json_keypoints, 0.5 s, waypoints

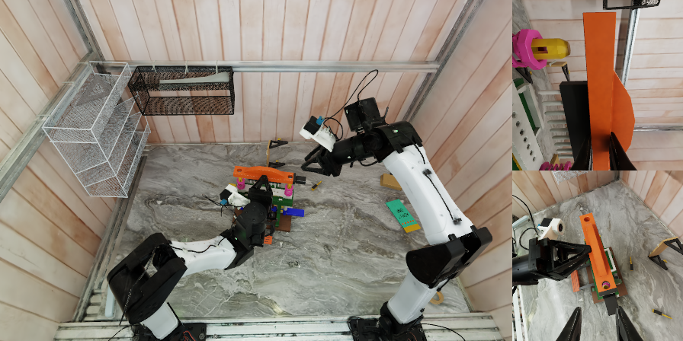R 356 -81 326, 24 71 -66, 90 -42 -11, 32. L 370 35 231, 98 -18 0, 0 0 100, 16. Camera -123 71 887, 63 -2 -78, -2 -100 0
{"right": {"points": [326.9, -165.6, 405.5, 332.5, -69.8, 328.8, 379.8, -91.7, 322.9]}, "left": {"points": [252.3, 56.3, 230.8, 370.3, 34.6, 248.8, 370.3, 34.5, 212.9]}}

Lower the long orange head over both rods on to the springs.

{"right": {"points": [326.9, -165.6, 405.6, 332.3, -69.7, 328.9, 380.1, -91.8, 323.1]}, "left": {"points": [251.9, 55.9, 216.0, 369.7, 33.2, 225.9, 369.7, 33.3, 205.9]}}
